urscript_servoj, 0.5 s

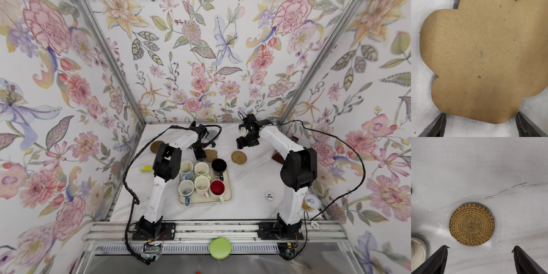R joints 15 117 103 -62 0 -1, 434 -189 112, 22 6 -97, 26 -96 0, 78. L joints -25 137 114 -63 6 47, 428 93 14, 2 -12 -99, -95 -31 1, 77. Camera -62 60 793, 64 0 -77, 0 -100 0
servoj([0.2676, 2.0441, 1.7912, -1.0775, -0.0052, -0.0106]) # right
rq_move(46) # right
servoj([-0.4397, 2.3888, 1.9822, -1.0959, 0.0986, 0.8240]) # left
rq_move(49) # left

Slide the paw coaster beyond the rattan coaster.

rq_move(45) # right
servoj([-0.5298, 2.3459, 1.8322, -0.7373, 0.1765, 0.4452]) # left
rq_move(47) # left
